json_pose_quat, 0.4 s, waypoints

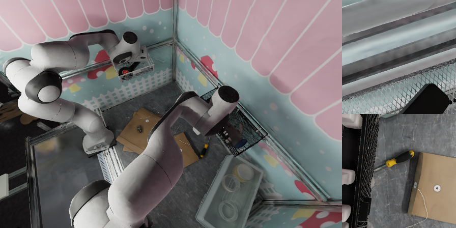R 563 -101 429, 8 11 -99, -99 -14 -10, 78. L 419 544 382, 6 45 -89, 94 -33 -11, 65. Camera 232 -302 1087, 25 44 -86, 87 -49 0
{"right": {"position": [0.563, -0.101, 0.429], "rotation": [0.069, -0.754, 0.653, 0.006], "gripper": 0.078}, "left": {"position": [0.419, 0.544, 0.382], "rotation": [0.174, -0.800, -0.553, -0.156], "gripper": 0.065}}

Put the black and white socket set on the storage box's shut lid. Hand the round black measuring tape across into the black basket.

{"right": {"position": [0.561, -0.104, 0.441], "rotation": [0.091, -0.726, 0.682, 0.007]}, "left": {"position": [0.412, 0.540, 0.370], "rotation": [0.168, -0.807, -0.544, -0.159]}}
